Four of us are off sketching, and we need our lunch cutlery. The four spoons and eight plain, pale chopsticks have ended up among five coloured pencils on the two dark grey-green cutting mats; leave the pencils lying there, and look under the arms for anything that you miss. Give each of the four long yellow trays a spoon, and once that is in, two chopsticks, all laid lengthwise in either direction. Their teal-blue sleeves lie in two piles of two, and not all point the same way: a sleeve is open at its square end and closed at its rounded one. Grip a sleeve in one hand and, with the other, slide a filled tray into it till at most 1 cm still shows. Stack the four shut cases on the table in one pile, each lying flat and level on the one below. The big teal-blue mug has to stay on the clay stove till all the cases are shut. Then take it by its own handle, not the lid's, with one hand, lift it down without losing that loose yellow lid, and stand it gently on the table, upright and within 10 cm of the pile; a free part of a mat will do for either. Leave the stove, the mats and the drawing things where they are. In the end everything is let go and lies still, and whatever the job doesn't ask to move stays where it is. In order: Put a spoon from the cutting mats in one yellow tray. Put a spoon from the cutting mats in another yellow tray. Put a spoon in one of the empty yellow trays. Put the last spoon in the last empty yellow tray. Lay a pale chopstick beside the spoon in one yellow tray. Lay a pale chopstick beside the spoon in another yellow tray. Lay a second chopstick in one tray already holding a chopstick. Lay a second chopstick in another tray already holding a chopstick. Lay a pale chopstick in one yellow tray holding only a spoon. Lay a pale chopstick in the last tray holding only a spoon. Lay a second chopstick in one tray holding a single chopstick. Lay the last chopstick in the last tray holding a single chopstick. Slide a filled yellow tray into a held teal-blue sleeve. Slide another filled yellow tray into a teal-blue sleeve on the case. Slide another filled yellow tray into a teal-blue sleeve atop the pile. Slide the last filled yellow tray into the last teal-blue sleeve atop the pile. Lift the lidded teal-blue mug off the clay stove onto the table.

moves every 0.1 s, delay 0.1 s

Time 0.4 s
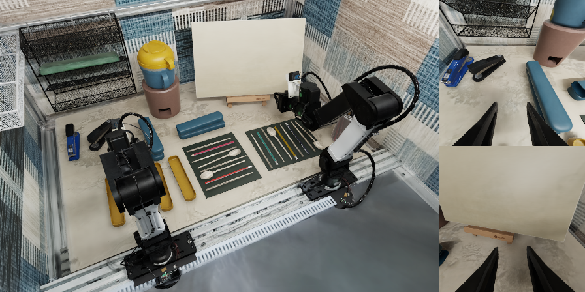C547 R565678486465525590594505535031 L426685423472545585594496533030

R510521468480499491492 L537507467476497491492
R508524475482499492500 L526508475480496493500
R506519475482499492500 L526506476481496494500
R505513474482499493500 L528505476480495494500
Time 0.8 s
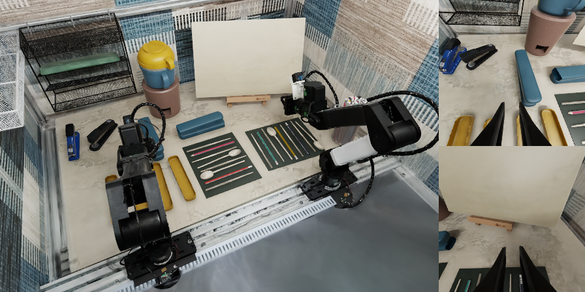C547 R568682478467540585594504534023 L437684417475560576594496534022

R503505481487500495500 L523502481485496495500
R503501479487500494500 L524497484487495496500
R504504475484500493500 L524499483486494496500
R504503468481500491500 L533497487485495496500
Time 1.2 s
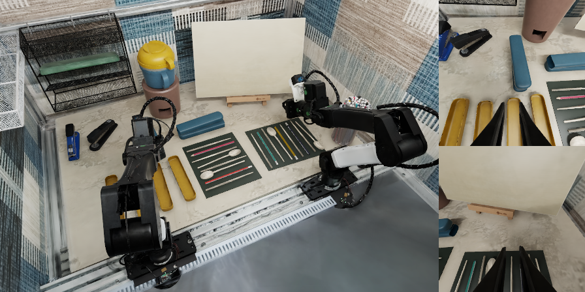C547 R569682472468553579593503536023 L447684414478571567594497534022

R505500465479501491500 L536496490485495496500
R505504463477501490500 L535501492484493496500
R507508463475502489500 L535504493483493496500
R508509470480502491500 L523505492487492498500
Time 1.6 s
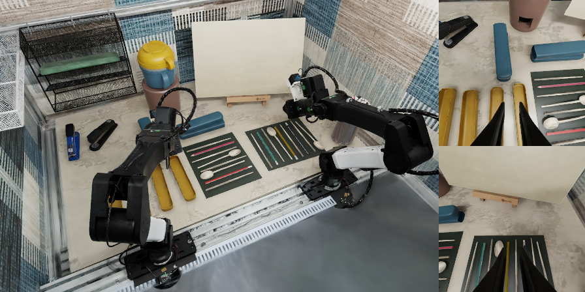C547 R568680465470566569593503537023 L460681415483579559594496533022

R508508473482502491500 L523503495488493498500
R507507474483502491500 L525502497488493499500
R504502476484501492500 L532501501487494499500
R502499478484502492500 L535501502487495498500
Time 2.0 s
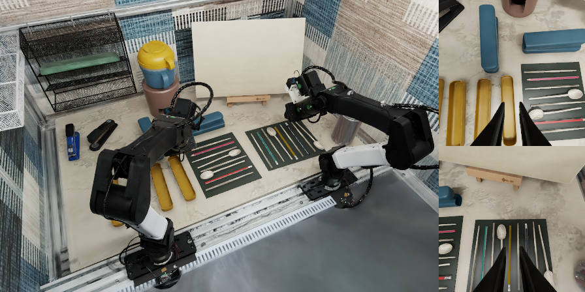C547 R568682457476579556593502537023 L471682416484585549593497535022

R503499478485502492500 L534502500487494498500
R502500477484502492500 L534502500486494499500
R505500482489502494500 L522502497489495500500
R504500482488502493500 L522503496488496499500
